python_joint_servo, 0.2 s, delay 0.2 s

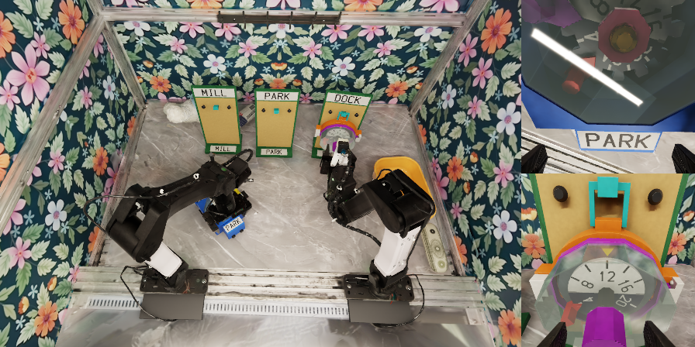R joints 27 106 29 74 34 1, 417 -199 146, 99 -13 -6, -12 -99 3, 60. L joints -37 88 54 -60 9 -73, 175 147 74, -15 -8 -99, 61 -79 -3, 91. Camera -187 37 990, 51 2 -86, 3 -100 0
right.servo_j([0.477, 1.851, 0.502, 1.284, 0.598, 0.011])
right.gripper.move(0.060)
left.servo_j([-0.639, 1.529, 0.949, -1.048, 0.155, -1.276])
left.gripper.move(0.091)

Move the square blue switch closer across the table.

right.servo_j([0.577, 1.628, 0.400, 1.167, 0.705, 0.025])
right.gripper.move(0.061)
left.servo_j([-0.670, 1.581, 0.844, -0.865, 0.159, -1.307])
left.gripper.move(0.092)
